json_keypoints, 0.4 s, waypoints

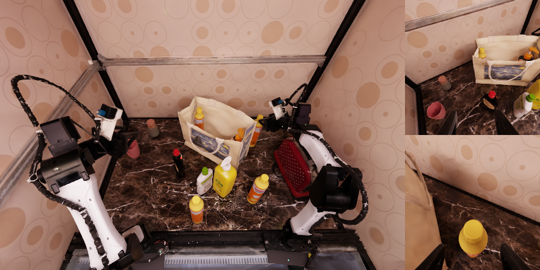R 495 -265 253, 76 44 -48, 50 -87 0, 67. L 249 297 443, 82 -42 -40, -48 -88 -7, 47. Camera -129 60 881, 64 -1 -77, -1 -100 0
{"right": {"points": [403.6, -317.5, 310.5, 473.4, -227.3, 253.2, 516.6, -303.0, 252.9]}, "left": {"points": [150.3, 347.0, 490.3, 232.6, 267.9, 440.4, 264.4, 326.3, 444.8]}}

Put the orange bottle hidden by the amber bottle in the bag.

{"right": {"points": [402.8, -317.5, 309.7, 472.8, -227.4, 252.5, 515.8, -302.9, 252.3]}, "left": {"points": [159.7, 350.8, 483.7, 237.2, 266.4, 434.7, 271.3, 324.3, 435.0]}}
